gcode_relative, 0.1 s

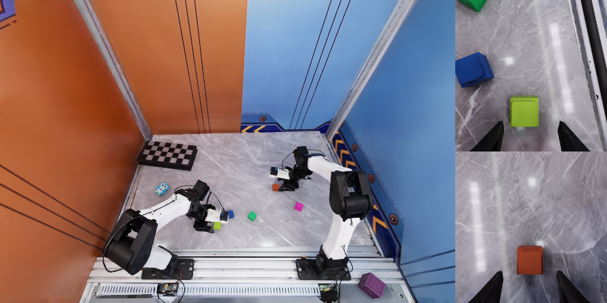R 366 -197 45, 4 46 -88, 99 -11 -1, 58. L 169 135 38, -12 -45 -89, -98 17 4, 59. Camera -121 59 900, 64 1 -77, 1 -100 -1

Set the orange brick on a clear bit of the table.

T1 G91 G1 X-0.2 Y1.4 Z-2.5 A0.0 B0.1 C0.0 S57.6
T2 G91 G1 X-1.0 Y-0.9 Z-2.9 A0.0 B0.0 C0.0 S58.2
